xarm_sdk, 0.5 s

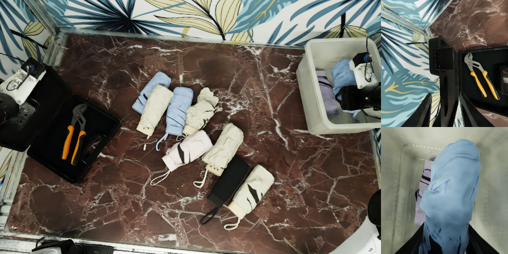R 521 -443 98, 46 0 -89, 22 -97 11, 53. L 367 422 236, 57 24 -79, -37 -78 -51, 45. Camera 149 4 764, 32 3 -95, 9 -100 0
right.set_servo_cartesian([520.7, -443.0, 97.8, 172.9, -26.7, 15.8])
right.set_gripper_position(477)
left.set_servo_cartesian([366.9, 421.8, 235.6, -147.3, -20.8, -38.4])
left.set_gripper_position(409)

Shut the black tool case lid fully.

right.set_servo_cartesian([536.3, -459.2, 40.6, 167.0, -28.4, 18.2])
right.set_gripper_position(127)
left.set_servo_cartesian([354.3, 392.9, 200.2, -149.3, -20.6, -38.1])
left.set_gripper_position(182)
